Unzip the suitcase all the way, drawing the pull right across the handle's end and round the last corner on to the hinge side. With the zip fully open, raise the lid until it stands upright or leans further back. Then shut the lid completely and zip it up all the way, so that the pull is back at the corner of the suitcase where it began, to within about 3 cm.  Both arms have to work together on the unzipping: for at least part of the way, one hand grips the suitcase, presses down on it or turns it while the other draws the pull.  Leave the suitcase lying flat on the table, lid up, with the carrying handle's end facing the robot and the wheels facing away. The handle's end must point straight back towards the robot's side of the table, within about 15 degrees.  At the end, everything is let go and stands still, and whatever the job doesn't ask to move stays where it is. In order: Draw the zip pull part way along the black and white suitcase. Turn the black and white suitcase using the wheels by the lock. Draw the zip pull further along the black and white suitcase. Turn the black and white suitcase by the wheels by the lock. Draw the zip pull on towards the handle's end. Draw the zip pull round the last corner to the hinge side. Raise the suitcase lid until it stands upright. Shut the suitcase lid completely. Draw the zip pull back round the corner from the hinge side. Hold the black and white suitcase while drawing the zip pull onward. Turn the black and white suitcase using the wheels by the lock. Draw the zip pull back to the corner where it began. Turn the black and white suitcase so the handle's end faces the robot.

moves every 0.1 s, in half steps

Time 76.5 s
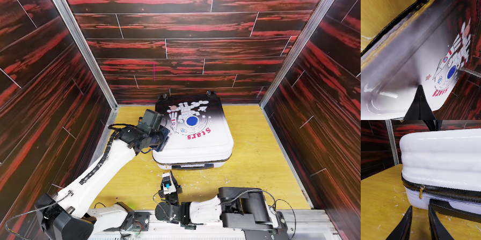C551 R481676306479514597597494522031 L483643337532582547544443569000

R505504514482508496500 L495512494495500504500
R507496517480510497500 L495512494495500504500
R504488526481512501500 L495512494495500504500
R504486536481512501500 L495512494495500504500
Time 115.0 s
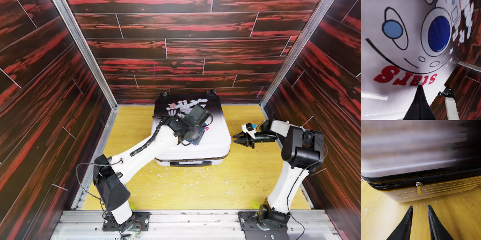C551 R573674352408536513515504599030 L521641344534581548543442569000

L492522496493498508500
L492522496493498508500
L492522496493498508500
L492522496493498508500
R499500506503504500500 L492522496493498508500
R498500511506508501500 L492522496493498508500
R494498512507514502500 L492522496493498508500
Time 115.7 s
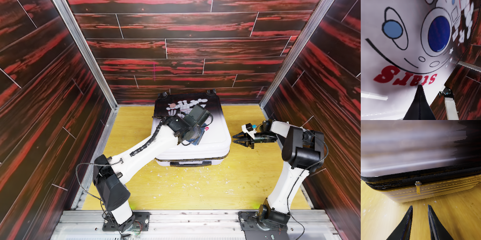C551 R573675353408535515517504598030 L521641344534581548543442569000

R491494514508518501500 L492522496493498508500
R489494515508520501500 L492522496493498508500
R486492518508520501500 L492522496493498508500
R480496520508520501500 L492522496493498508500
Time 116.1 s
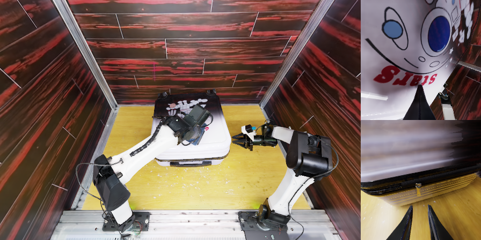C551 R572675352409535524526502596030 L521641344534581548543442569000

R478496521508518501500 L492522496493498508500
R476494525508516501500 L492522496493498508500
R476492528510514500500 L492522496493498508500
R475494523509510499500 L492522496493498508500
